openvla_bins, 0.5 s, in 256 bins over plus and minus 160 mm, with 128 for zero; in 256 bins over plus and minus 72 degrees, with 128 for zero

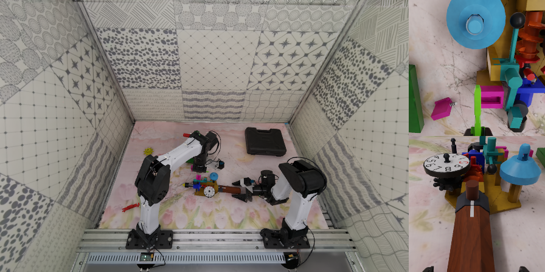R 162 290 886, -96 8 26, 11 -76 64, 59. L -21 177 862, -2 64 77, -12 76 -63, 9. Camera 888, 2 -64 -77

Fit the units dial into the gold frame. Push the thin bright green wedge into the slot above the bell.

128 128 128 128 128 128 0 128 128 128 128 128 128 0
